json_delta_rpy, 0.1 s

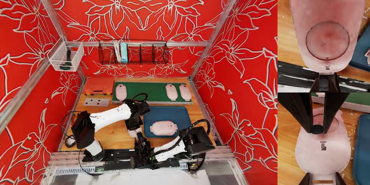R 92 41 58, 84 31 -45, 35 -94 1, 37. L 138 66 116, -7 -3 -100, 33 -94 1, 16. Camera -150 61 856, 63 -4 -78, -3 -100 2

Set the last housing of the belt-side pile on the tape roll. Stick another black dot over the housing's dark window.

{"right": {"grip": 0.26}, "left": {"position": {"x": 0.0, "y": -2.0, "z": -0.9}, "grip": 0.13}}
